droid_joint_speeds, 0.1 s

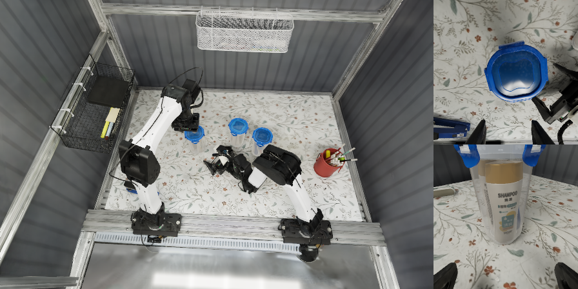R joints 52 130 44 76 -1 0, 309 90 44, 60 77 -20, 79 -62 -1, 95. L joints -20 103 104 -84 -2 -20, 333 188 213, 12 -2 -99, -2 -100 1, 46. Camera -190 39 1001, 50 3 -86, 5 -100 -1

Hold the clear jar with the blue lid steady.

[0.00, 0.02, 0.01, 0.03, -0.01, 0.02, 0.01, 0.02, 0.03, 0.04, -0.04, 0.05, 0.03, 0.53]
